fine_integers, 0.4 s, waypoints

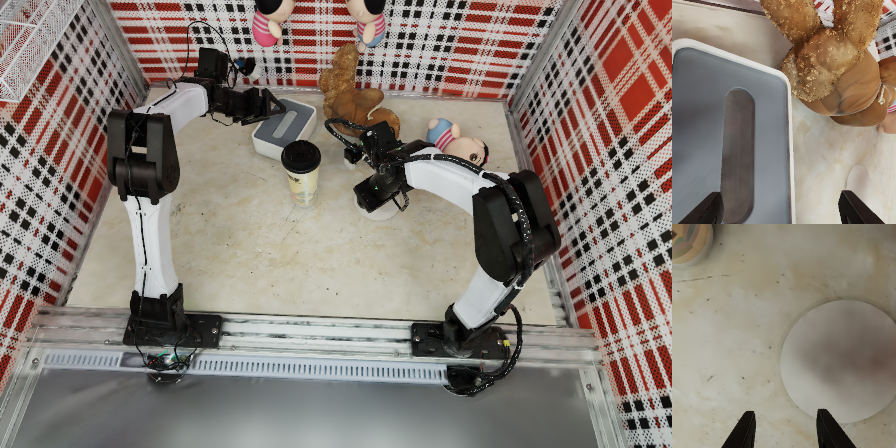R 312 -108 79, 25 21 -94, 64 -77 0, 38. L 539 140 124, 38 -71 -59, -31 -70 64, 66. Camera -198 -30 852, 49 0 -87, 3 -100 2
31182,-10800,7942,-28093,-10159,-4778,3823,53888,14039,12402,22702,-1731,6212,6551

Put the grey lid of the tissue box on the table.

31170,-10771,7949,-28121,-10121,-4707,3844,53576,13927,11529,22873,-1351,5743,5711
